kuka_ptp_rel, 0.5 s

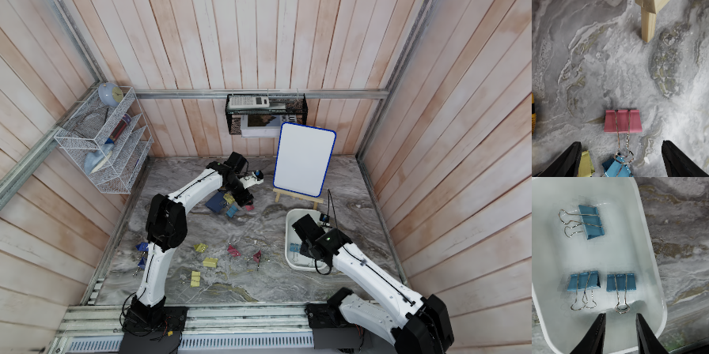R joints 34 59 43 -59 19 51, 193 -242 107, 37 -14 -92, -34 -94 1, 33. L joints -30 131 116 -55 13 32, 440 12 81, 17 -36 -92, -90 -44 0, 72. Camera -115 -60 895, 63 -1 -78, -2 -100 0

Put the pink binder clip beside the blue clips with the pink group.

R: GRIP(33.0)
L: PTP_REL {A1 -0.05, A2 0.84, A3 -6.97, A4 7.71, A5 -0.05, A6 -0.17}
L: GRIP(73.5)
